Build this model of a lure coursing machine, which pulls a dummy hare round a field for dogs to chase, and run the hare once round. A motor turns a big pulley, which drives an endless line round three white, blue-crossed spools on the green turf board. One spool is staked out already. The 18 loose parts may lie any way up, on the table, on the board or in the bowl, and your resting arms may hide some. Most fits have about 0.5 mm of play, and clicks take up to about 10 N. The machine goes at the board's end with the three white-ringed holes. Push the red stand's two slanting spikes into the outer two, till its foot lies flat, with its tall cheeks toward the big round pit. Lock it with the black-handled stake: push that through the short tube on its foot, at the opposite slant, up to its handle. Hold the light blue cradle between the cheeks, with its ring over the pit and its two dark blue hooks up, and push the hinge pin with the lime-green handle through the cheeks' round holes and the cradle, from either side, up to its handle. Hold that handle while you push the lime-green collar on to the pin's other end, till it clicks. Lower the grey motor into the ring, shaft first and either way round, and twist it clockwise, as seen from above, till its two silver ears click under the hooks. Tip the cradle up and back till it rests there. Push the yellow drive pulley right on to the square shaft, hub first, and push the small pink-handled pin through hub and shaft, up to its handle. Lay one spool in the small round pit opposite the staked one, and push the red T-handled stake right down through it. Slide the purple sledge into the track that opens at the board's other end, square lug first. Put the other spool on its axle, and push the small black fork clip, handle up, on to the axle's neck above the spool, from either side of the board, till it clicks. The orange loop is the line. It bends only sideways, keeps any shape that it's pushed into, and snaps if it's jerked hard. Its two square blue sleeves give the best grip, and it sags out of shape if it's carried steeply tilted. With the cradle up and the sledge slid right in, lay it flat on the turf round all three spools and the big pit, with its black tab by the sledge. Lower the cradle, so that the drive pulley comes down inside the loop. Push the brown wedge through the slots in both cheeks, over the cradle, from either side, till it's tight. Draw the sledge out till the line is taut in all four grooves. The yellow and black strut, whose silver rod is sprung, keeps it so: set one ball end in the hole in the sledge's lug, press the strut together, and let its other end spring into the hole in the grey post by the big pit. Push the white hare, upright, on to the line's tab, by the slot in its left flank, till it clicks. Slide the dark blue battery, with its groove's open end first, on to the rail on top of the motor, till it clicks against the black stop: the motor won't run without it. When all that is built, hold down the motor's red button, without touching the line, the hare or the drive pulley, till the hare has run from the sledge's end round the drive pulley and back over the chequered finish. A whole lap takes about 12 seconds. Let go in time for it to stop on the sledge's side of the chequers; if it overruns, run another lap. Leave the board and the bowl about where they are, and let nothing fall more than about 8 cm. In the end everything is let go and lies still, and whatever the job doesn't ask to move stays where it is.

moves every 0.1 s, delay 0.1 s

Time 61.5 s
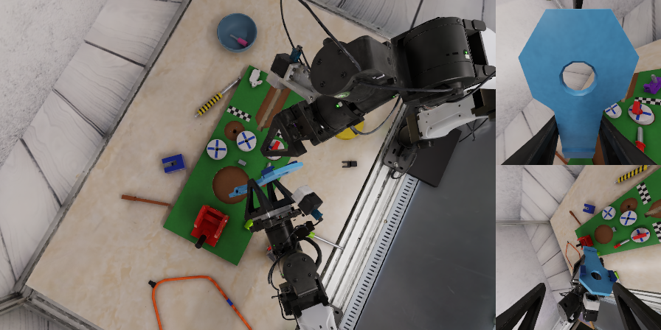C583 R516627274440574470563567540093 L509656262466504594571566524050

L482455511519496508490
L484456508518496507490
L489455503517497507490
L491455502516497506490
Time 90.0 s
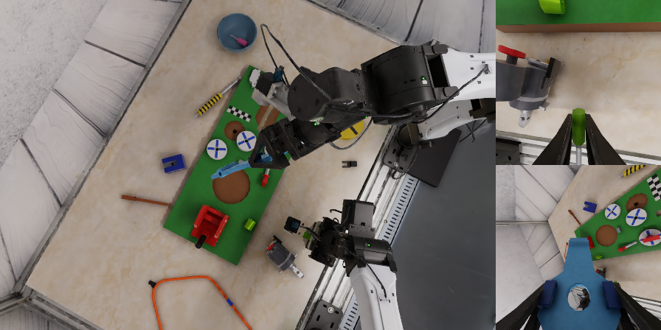C583 R510635270440574470563567540082 L542698228468595505540508591016

L487434480504499482490
L482442484507499479490
L478456496511501479490
L477465507514503480490
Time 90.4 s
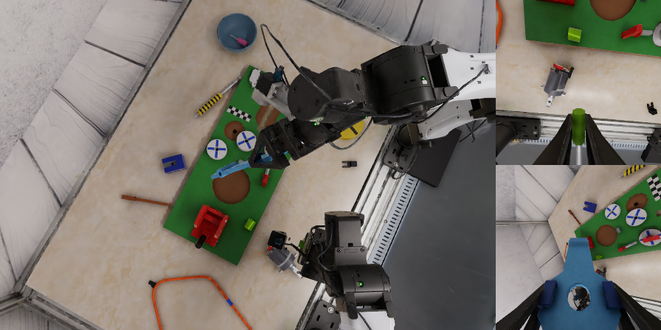C583 R510635270440574470563567540082 L535679224484598511534495594016

L485474513513506485490
L483479520515507488490
L479483526517507491490
L471485530519505492490
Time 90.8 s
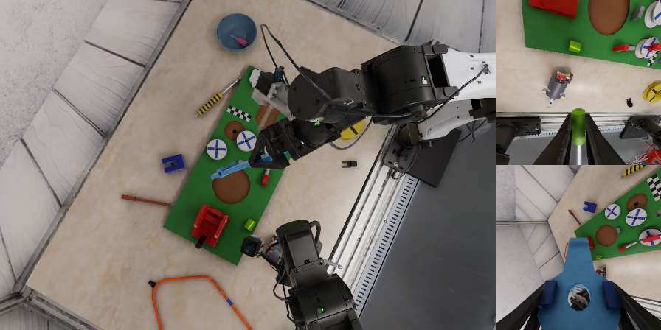C583 R510635270440574470563567540082 L526674225499598520530481594016

L478485528517505495490
L477484530518505497490
L473484532518505499490
L463485534519503499490
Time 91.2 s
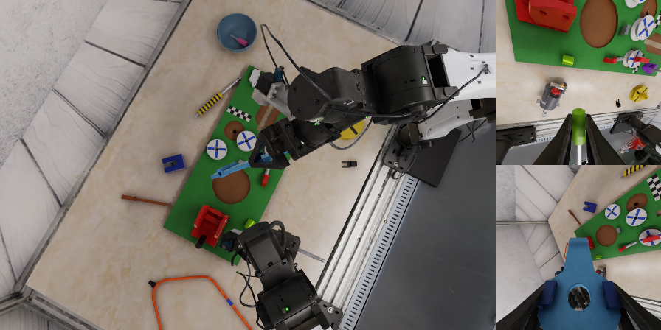C583 R510635270440574470563567540082 L518674229505596528528472592016

L470486529516503501490
L470485529517504502490
L469485530517504502490
L459485532519503502490
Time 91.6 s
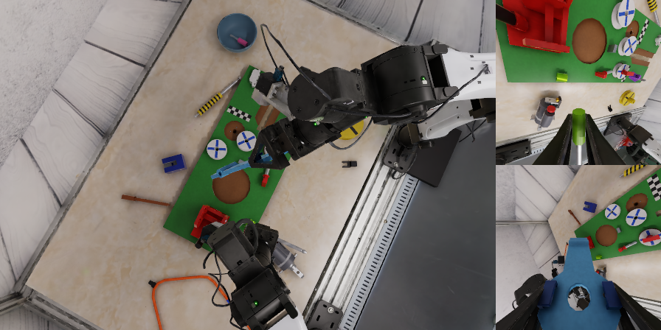C583 R510635270440574470563567540082 L508676235509592538526461588016

L468485527516503503490
L468485526516504504490
L467484527516504504490
L457485529517503505490
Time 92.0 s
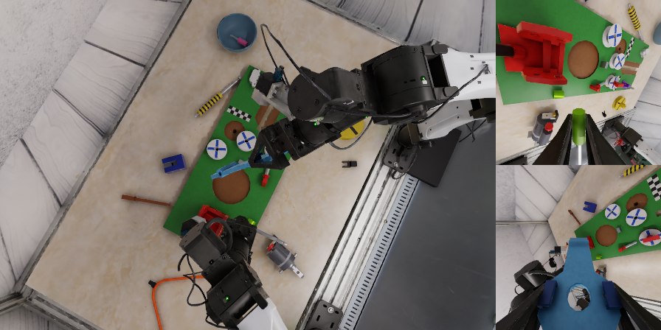C583 R510635270440574470563567540082 L498677239510588546525453585016

L466486524515502505490
L467486523515503505490
L465484524515504506490
L455485526516503506490
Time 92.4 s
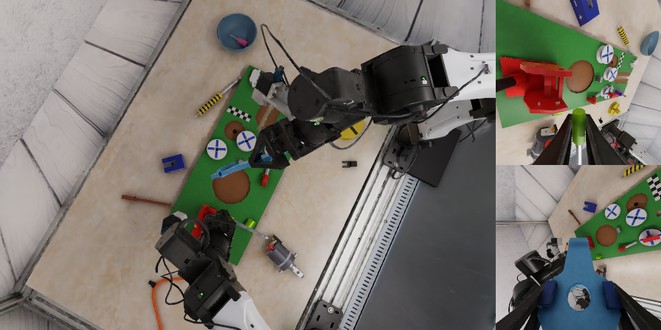C583 R510635270440574470563567540082 L487679243509585553525447581016

L465485522514503506490
L466486520514503506490
L464485520514503507490
L454485522515503508490
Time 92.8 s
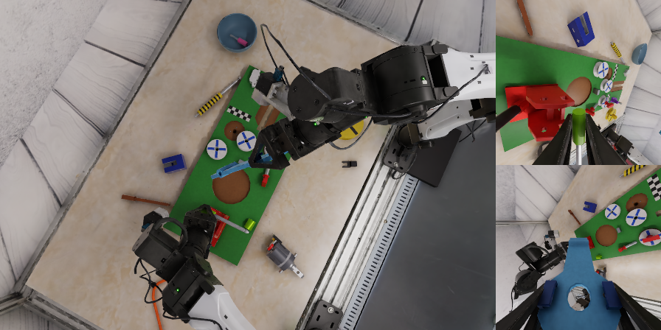C583 R510635270440574470563567540082 L476680246508581558525442577016

L449488520515502508490
L450489519515503508490
L451488519515503508490
L466484517513503508490
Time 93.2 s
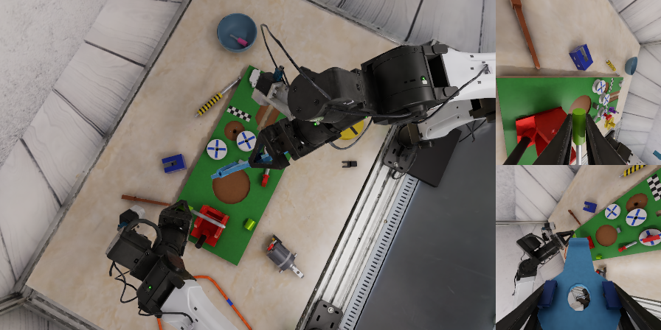C583 R510635270440574470563567540082 L462683248505576565525437573016

L466485517512503509490
L464486517512503509490
L457488519512503510490
L463489515511502509490
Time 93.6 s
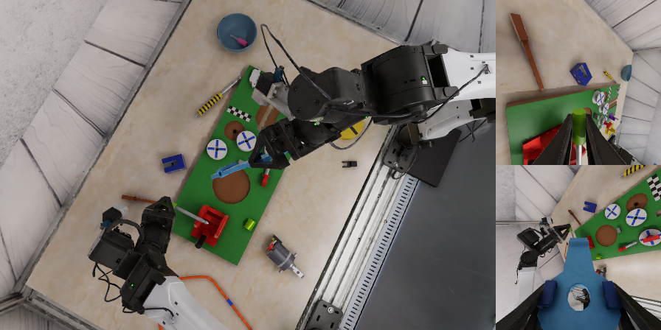C583 R510635270440574470563567540082 L451685251502572569528433569016

L476495512509502507490
L486496512508503506490
L489497513508504506490
L490499512507503505490
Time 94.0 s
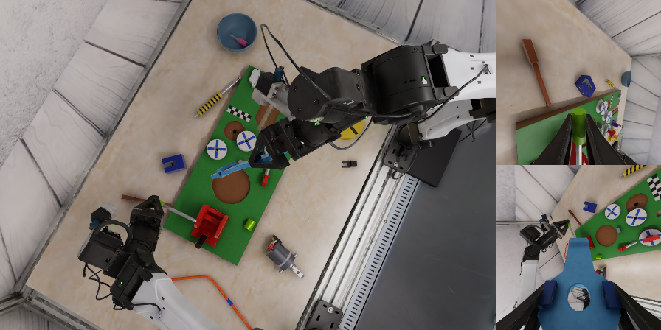C583 R510635270440574470563567540082 L445688251500571571528432568016

L492497510507503505490
L494497509506502504490
L496498508505503504490
L497500508505502503490
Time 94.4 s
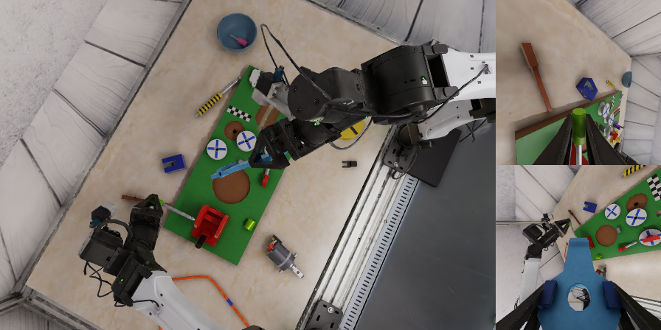C583 R510635270440574470563567540082 L444691252499569572530431566016

L497501507505502503490
L498502507505502502490
L497500508505502502490
L496496508505502503490
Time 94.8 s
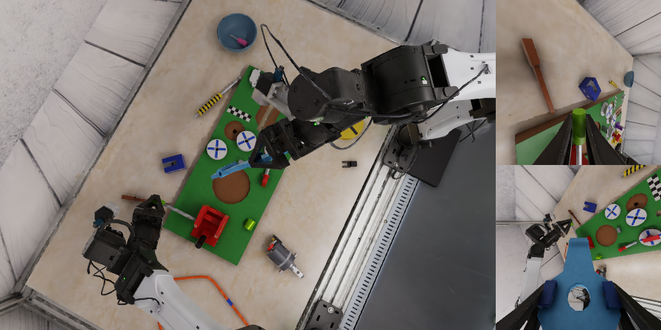C583 R510635270440574470563567540082 L444693252500570572529431567016

L496493508505502503490
L497492508505502503490
L497492508505502503490
L497492507505502503490
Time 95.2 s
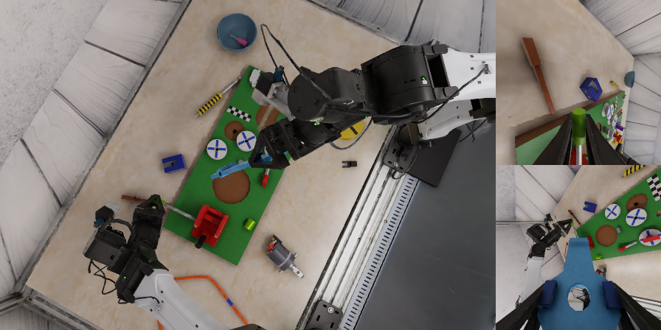C583 R510635270440574470563567540082 L444694252500569572530431566016

L498493507504502502490
L499494505503502502490
L499496503
L499497502
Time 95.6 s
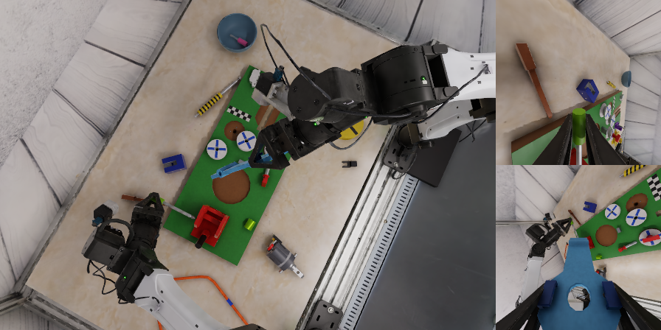C583 R510635270440574470563567540082 L443693253500567574532430564016

L499498502
L499498501
L499498501
L499498501
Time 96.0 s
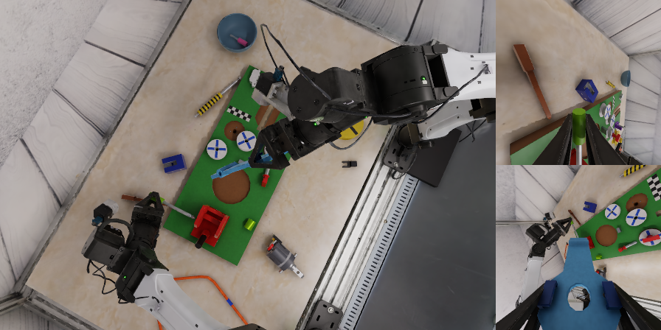C583 R510635270440574470563567540082 L443693253500567575532429563016

L499497501
L499498501
hold
hold
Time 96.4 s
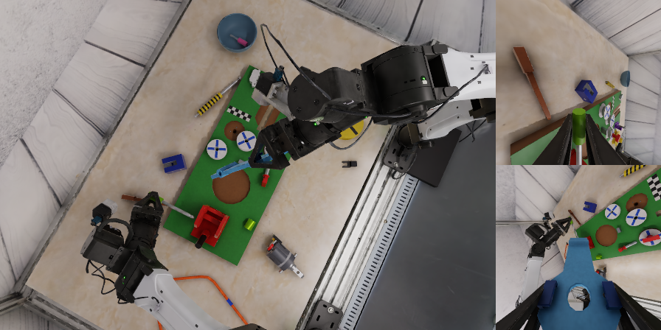C583 R510635270440574470563567540082 L443692254499566575533429563016

hold
hold
R496506498501492504490
R492511496503485508490
R489516493505479512490
